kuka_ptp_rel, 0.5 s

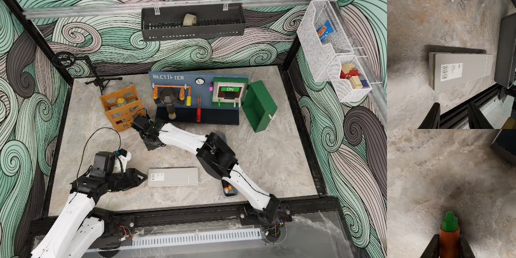R joints 53 143 120 -51 8 29, 345 121 16, 29 14 -95, 40 -92 -1, 20. L joints -17 46 27 -44 31 -31, 156 167 96, 23 -60 -76, 2 -78 62, 35. Camera -103 -26 992, 46 -2 -89, -7 -100 -1

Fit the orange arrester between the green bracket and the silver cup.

R: PTP_REL {A1 -0.37, A2 -5.72, A3 -10.59, A4 4.77, A5 -0.11, A6 -0.35}
R: GRIP(0.0)
L: GRIP(34.2)
